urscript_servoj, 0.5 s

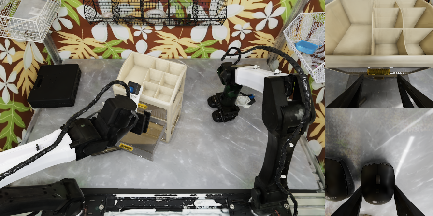R joints 8 115 81 -56 0 88, 364 -245 26, 0 -1 -100, -99 -17 1, 59. L joints -53 59 43 -19 -27 -16, 255 91 208, 80 -32 -51, -38 -92 -1, 71. Camera -149 17 761, 60 0 -80, 0 -100 0
servoj([0.1467, 2.0087, 1.4195, -0.9773, -0.0011, 1.5424]) # right
rq_move(97) # right
servoj([-0.9312, 1.0251, 0.7583, -0.3236, -0.4727, -0.2806]) # left
rq_move(65) # left

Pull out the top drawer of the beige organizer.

servoj([0.1431, 2.0073, 1.4128, -0.9882, -0.0039, 1.5484]) # right
rq_move(47) # right
servoj([-0.9286, 1.0203, 0.7606, -0.3052, -0.4838, -0.2755]) # left
rq_move(66) # left
